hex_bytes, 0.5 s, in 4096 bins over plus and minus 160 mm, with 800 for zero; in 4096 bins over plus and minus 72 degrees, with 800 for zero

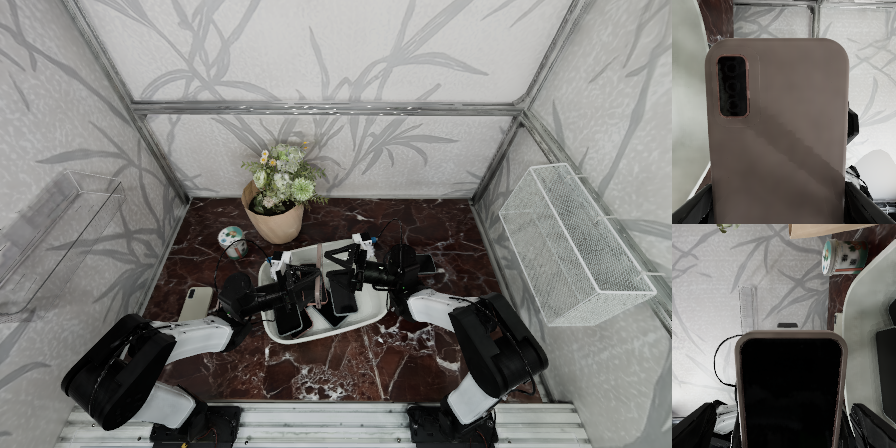R -15 646 381, -98 3 21, 2 100 -3, 87. L -48 651 339, 95 -2 33, -2 -100 2, 77. Camera 847, 0 78 62, 100 0 0

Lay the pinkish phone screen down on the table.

8669A173751D8AB7A00008B67FA56A9008F58B35BE
